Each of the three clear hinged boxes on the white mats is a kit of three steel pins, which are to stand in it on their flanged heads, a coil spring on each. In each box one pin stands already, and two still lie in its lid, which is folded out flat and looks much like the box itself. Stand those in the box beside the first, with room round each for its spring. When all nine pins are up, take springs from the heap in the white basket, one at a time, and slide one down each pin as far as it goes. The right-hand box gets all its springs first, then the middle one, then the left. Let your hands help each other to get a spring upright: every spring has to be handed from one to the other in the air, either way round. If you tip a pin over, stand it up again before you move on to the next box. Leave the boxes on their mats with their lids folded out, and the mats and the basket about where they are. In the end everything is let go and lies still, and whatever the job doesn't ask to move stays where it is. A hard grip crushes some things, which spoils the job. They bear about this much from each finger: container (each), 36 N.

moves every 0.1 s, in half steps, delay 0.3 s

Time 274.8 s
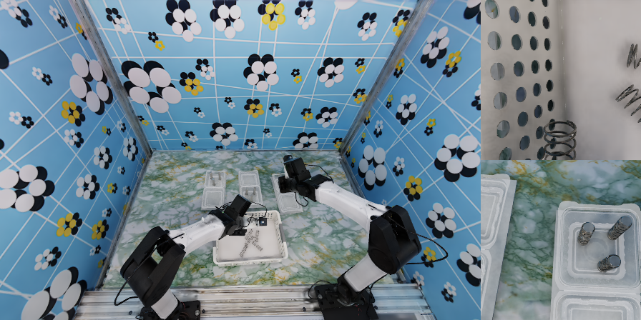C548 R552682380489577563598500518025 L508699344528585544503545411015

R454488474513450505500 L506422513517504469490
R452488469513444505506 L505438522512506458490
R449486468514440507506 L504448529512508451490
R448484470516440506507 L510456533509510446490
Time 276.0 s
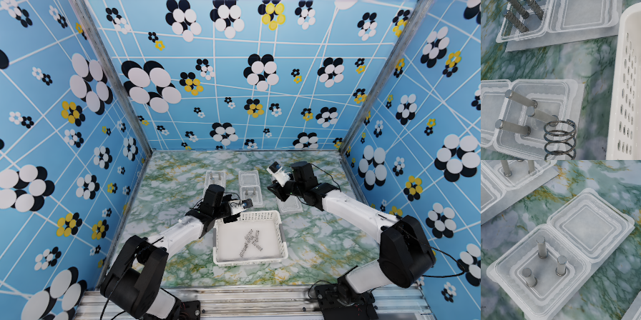C548 R534676370442563552563495577034 L507684355570552548527543414015

R456492464511444506500 L515446520513516444490
R462494473509454507500 L512446512514514452490
R469494474505460507500 L508448509514512461490
R474500474502464506500 L505452507514510466490
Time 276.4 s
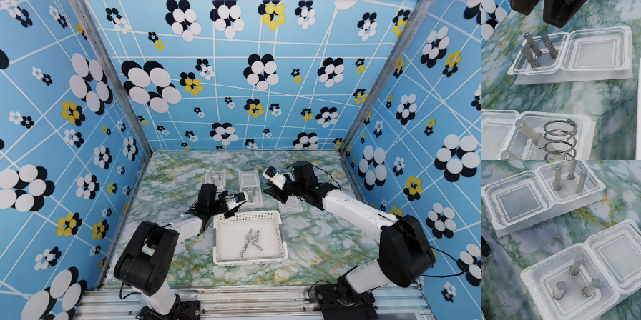C548 R528674366429558539542489590034 L508683360583532545534534412015

R475500478502468504500 L501458506513508470490
R479504476499470503500 L499462507512508473490
R484506479496476502500 L497466503510506478490
R484508479496476502500 L497466503511504480490
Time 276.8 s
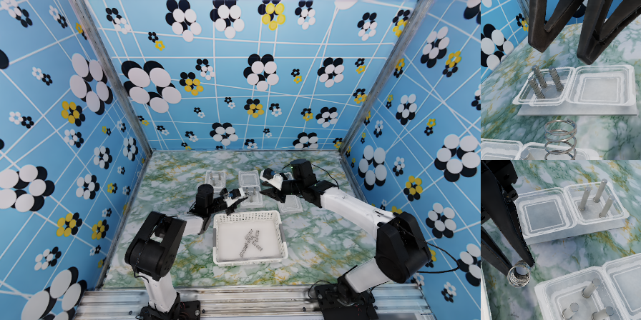C548 R525672364423555532529485594034 L510680362589518542536530412015

R483508477494476502500 L498466505511504480490
R487510480494480502500 L495470504511504484490
R492512482492484501500 L495472504510502489490
R495512485492488501500 L494470502512500493490
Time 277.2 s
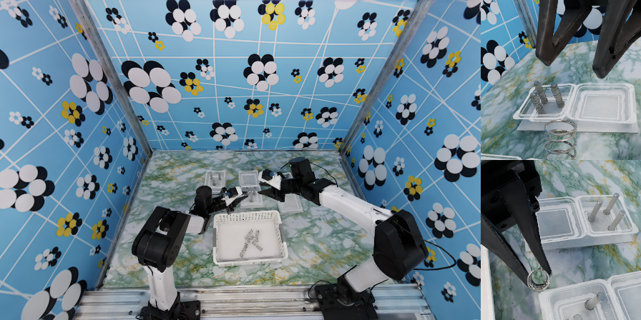C548 R523671363420554527520482596034 L510679363591508540537527411015

R496512486490490502500 L496472502511500495490
R497512488490492502500 L494476502509500496490
R494512487490492502500 L494478502510500498490
R495510489492494501500 L494480502510500498490
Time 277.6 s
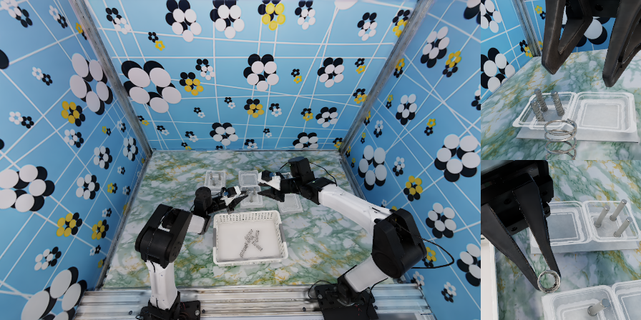C548 R522671362419553524516481597034 L510678363592505540537526411015

R497506493496496500500 L497484503508500499490
L500486500
L501490502
L500492500
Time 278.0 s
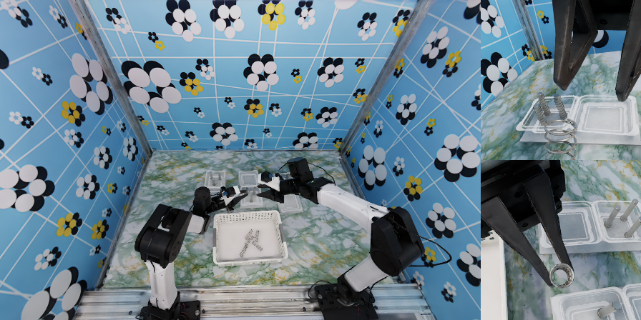C548 R521672361418553520514484598034 L509677364592504540537527411015

L500494500
L500494500
L500494500
L500496500
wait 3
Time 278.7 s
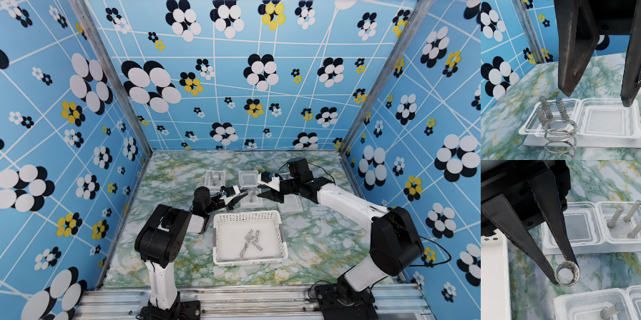C548 R521672361418553519513485598034 L509676364592503540537529412015

hold
R493502503
R485502505
R473502507497502499500
R465498509
R463496510
R475496508
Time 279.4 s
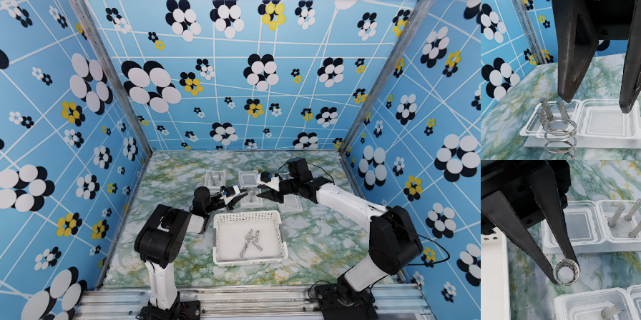C548 R520673361418554518512486598034 L509676364592502540537529412015

R480496509
R480492509
R478490510
R480490509
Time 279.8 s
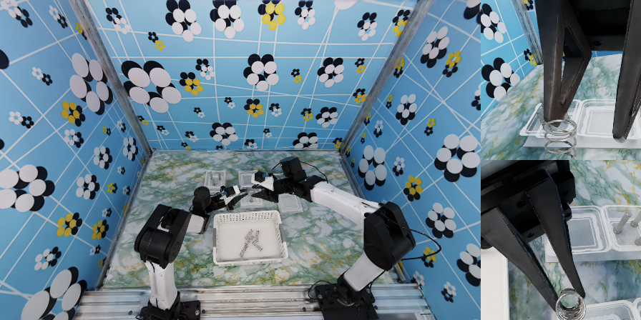C548 R516674361418555517511487598034 L509676364592502540537529412015

R482490508
R482490508
R482490508
R485490506
